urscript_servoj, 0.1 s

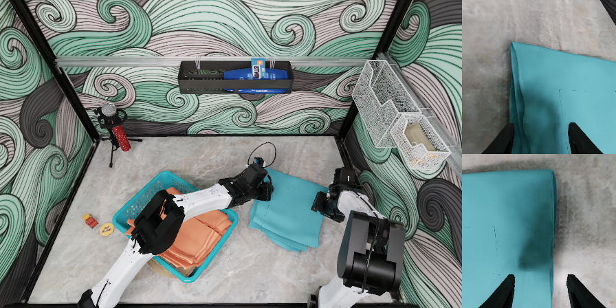R joints -17 93 53 -29 -5 11, 338 -388 49, 37 -2 -93, -41 -90 -14, 56. L joints -50 143 113 -13 -5 -32, 429 -186 47, 53 -50 -68, -38 -86 34, 56. Camera -125 -63 890, 65 0 -76, 0 -100 0
servoj([-0.2900, 1.6307, 0.9261, -0.5031, -0.0876, 0.1849]) # right
rq_move(104) # right
servoj([-0.8753, 2.5003, 1.9782, -0.2318, -0.0873, -0.5575]) # left
rq_move(104) # left

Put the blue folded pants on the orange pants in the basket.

servoj([-0.2925, 1.6545, 0.9018, -0.4831, -0.0975, 0.1773]) # right
servoj([-0.8786, 2.5298, 1.9672, -0.2245, -0.0912, -0.5578]) # left
